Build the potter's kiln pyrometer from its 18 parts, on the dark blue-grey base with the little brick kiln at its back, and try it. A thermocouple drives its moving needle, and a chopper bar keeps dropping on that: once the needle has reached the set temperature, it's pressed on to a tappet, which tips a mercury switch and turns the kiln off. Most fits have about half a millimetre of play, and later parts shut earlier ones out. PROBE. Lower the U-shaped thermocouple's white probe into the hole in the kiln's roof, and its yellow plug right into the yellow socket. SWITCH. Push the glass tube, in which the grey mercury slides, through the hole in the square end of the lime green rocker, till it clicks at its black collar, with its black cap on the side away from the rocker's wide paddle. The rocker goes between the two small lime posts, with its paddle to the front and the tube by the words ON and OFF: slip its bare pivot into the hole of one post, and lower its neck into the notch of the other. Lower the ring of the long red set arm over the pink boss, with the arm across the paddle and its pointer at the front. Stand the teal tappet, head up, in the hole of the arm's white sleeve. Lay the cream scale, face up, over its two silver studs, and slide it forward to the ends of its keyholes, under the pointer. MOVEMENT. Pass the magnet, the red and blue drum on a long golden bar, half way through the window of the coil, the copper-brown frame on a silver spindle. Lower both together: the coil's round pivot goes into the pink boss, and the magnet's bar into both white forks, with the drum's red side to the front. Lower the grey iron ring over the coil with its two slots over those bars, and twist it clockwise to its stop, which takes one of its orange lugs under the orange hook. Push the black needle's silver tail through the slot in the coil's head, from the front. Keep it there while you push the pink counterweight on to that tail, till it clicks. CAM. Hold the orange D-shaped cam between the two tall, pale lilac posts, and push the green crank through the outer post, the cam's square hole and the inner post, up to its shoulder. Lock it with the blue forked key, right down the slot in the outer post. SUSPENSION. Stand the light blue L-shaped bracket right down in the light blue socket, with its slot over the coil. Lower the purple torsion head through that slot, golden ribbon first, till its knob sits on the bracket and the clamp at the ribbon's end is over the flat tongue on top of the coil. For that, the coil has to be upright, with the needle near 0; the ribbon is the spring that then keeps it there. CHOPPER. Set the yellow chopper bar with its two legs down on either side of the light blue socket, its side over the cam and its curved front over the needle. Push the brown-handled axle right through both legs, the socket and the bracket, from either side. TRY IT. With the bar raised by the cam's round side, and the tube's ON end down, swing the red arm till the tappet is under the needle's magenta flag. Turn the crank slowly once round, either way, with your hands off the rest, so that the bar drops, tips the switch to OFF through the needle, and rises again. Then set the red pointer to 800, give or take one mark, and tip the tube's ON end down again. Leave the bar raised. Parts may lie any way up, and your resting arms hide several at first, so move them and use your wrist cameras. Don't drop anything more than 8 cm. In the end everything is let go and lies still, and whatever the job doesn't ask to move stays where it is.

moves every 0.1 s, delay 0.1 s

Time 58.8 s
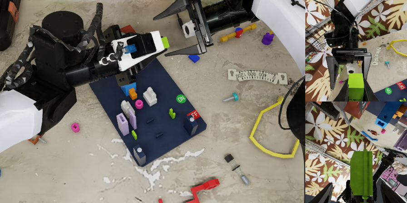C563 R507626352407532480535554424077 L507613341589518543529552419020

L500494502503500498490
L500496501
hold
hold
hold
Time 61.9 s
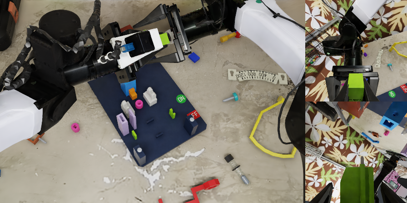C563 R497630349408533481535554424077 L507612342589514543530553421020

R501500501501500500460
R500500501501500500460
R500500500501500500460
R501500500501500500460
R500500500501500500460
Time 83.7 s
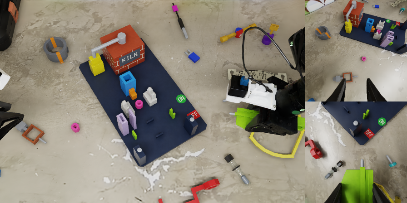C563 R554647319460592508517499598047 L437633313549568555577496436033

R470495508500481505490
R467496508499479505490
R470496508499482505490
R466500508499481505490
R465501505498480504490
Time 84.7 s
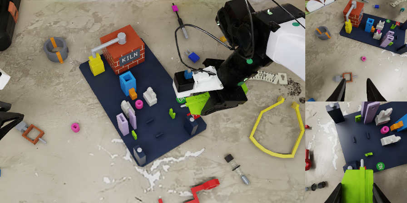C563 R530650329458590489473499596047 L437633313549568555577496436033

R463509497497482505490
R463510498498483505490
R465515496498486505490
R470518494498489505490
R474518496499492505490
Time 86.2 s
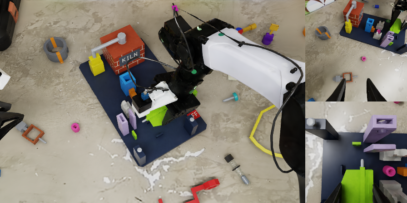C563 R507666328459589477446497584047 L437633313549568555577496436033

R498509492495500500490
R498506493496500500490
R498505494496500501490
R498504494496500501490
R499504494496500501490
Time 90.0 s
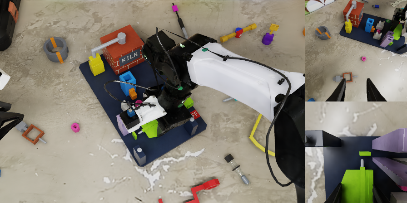C563 R505670323470594482448500585047 L437633313549568555577496436033

R498500504
R498500504
R498500503
R498500503
R498500503
R499500502
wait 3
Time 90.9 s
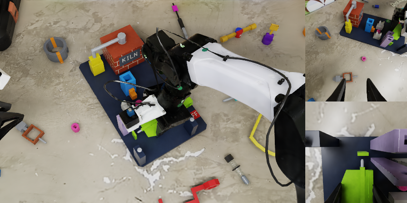C563 R504670324469594483448499585047 L437633313549568555577496436033

hold
R498501499
R496501498
R494502497499500501490
R492503495
R491503494498500502490
R490504492497500501490
R489505491497500501490
R490506491496500501490
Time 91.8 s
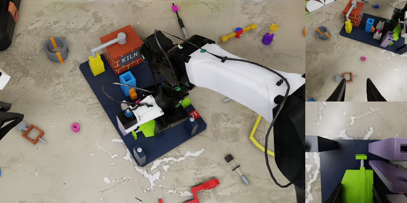C563 R503670324468593483447497585047 L437633313549568555577496436033

R492504493497500501490
R493502494499500500490
R493502494
R493502494
R493502495
R494502495
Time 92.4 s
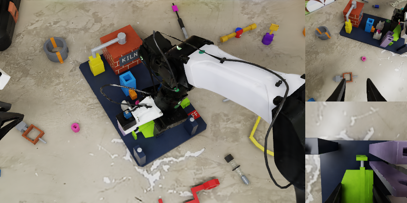C563 R502670323469594484447497585047 L437633313549568555577496436033

R494502495
R495502497
R495501497
R496501497
R496501497
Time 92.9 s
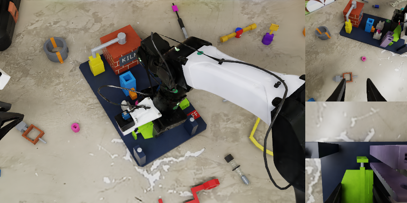C563 R502670323470594484448498585047 L437633313549568555577496436033

R496501497
R497501497
R497501497
hold
hold
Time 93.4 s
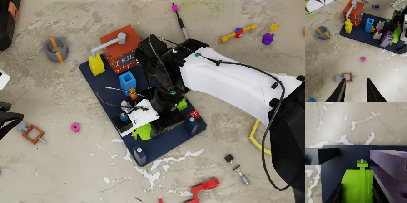C563 R501670322469594483447498585047 L437633313549568555577496436033

hold
hold
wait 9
R501500501498500503490
R500501501497499507490
R499502500496498508490
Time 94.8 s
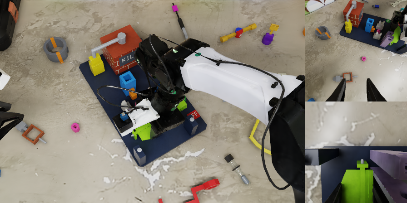C563 R500670322468593482447498585047 L437633313549568555577496436033

R498502499496498508490
R498502499497498507490
R499503499497498506490
R499503499497499506490
R499503499497499506490
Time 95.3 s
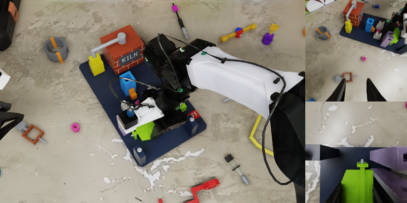C563 R500671322460589477447498585047 L437633313549568555577496436033

R500504499497499506490
R501504499497499505490
R500502499498499502490
R499500498500500500490
hold
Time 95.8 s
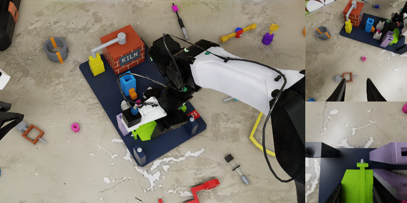C563 R500672322455586474448498585047 L437633313549568555577496436033

hold
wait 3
R502501499500500500522
R503501498499500499522
R509486500499500499520
R517471504499499496500
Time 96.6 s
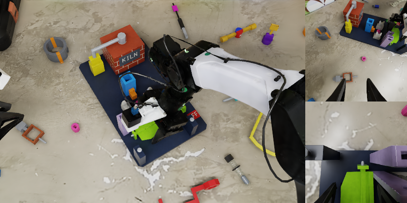C563 R500672321453584473448498585066 L437633313549568555577496436033

R524454506500501494500
R527439511502503493500
R532446501502510489500
R535459491500515485500
R539478485498521482500
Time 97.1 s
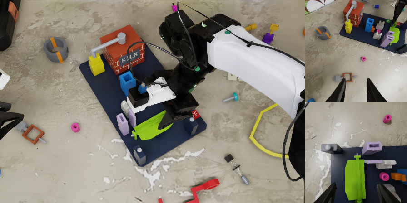C563 R504655324451584476453498588067 L437633313549568555577496436033

R541491487497525481500
R540500489498528481500
R539501493500529482500
R538500497502530483500
R537499500503530484500
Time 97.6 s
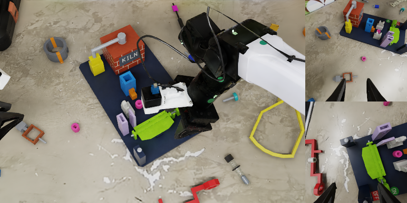C563 R515650317457589484479508597067 L437633313549568555577496436033

R536501500504531486500
R536503500504531486500
R536505500505532488500
R535504502506532489500
R535505501506532489500
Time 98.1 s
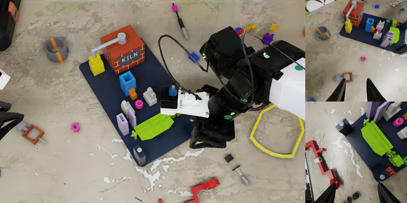C563 R527650311463593496514510599067 L437633313549568555577496436033

R535505501506532489500
R535506501506532490500
R536508501506532491500
R536508501507532491500
R535509502507532492500
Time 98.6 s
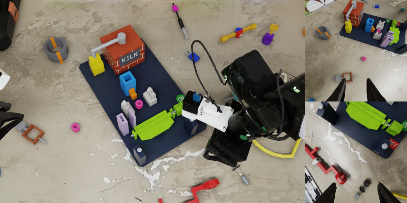C563 R537652305469595508547508588067 L437633313549568555577496436033

R534510502508532493500
R534511503508532493500
R533512504508531494500
R530511507509529495500
R526508510509523495500
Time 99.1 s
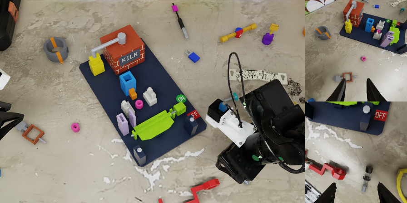C563 R547657299475595519574505568067 L437633313549568555577496436033

R519508512508516494500
R515507513507511494500
R513508512506508493500
R512508511505506493500
R512508511505505493500
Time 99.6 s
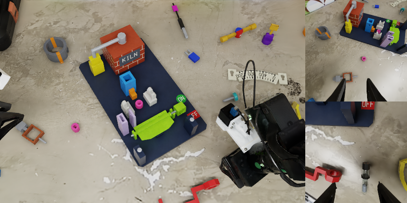C563 R550661298478595524582505557067 L437633313549568555577496436033

R512508510505504493500
R512510509504504493500
R512507510504504492500
R512504510505504493500
R511502511505503493500
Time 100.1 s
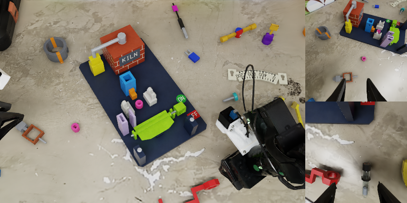C563 R550663298478595524582505556067 L437633313549568555577496436033

R512502510505503493500
R512500510505503493500
R512501510504503492500
R511501509504503493500
R509501507503502494500
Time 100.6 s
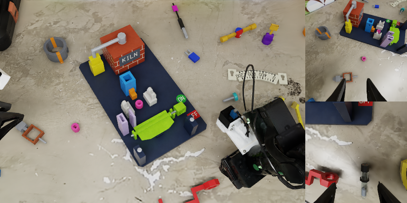C563 R551664299479595525583503555067 L437633313549568555577496436033

R506499506503502496500
R504499504502501497500
R502499502
hold
hold
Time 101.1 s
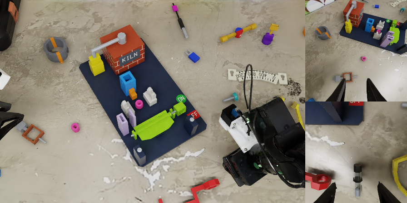C563 R553664301485595529584498554067 L437633313549568555577496436033

R498499500
R498499500
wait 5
R495506507501498502475
R492512513502497503475
R492512512502497503486
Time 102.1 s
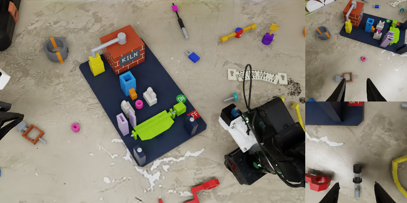C563 R552665301485595529584497554050 L437633313549568555577496436033

R493516509502497502500
R495518504
R497521502
R498517500
R498514498499499501500
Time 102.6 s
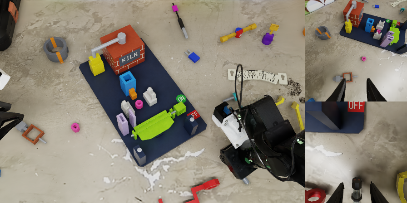C563 R550669305483594530583497555043 L437633313549568555577496436033

R499513496
R500515494497500500500
R501516492496500499500
R501514493496500499500
R503510494498501499500
